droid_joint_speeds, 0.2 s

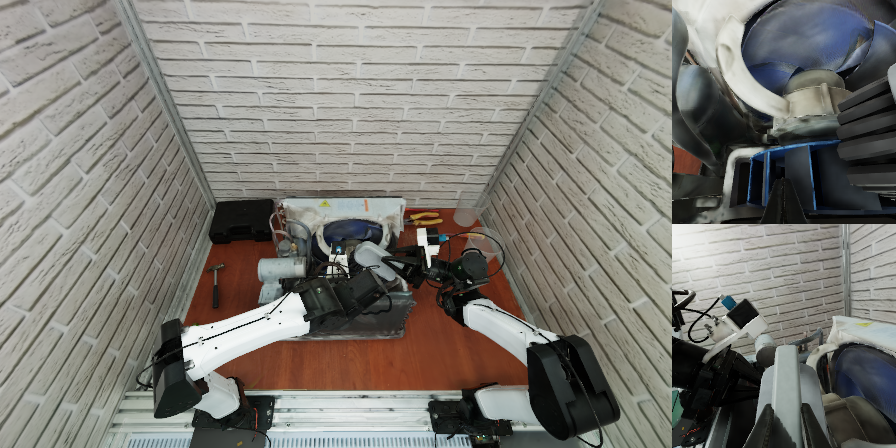R joints 15 79 38 60 -64 26, 291 -76 303, 19 97 15, 97 -17 -17, 16. L joints -63 87 80 -54 -48 -51, 266 49 245, 81 3 -59, 2 -100 -2, 0. Camera -95 53 861, 66 0 -75, 2 -100 2

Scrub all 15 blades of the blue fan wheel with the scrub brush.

[-0.18, -0.17, -0.26, 0.08, -0.07, 0.06, 1.00, 0.01, -0.01, -0.01, 0.00, 0.00, 0.00, 1.00]
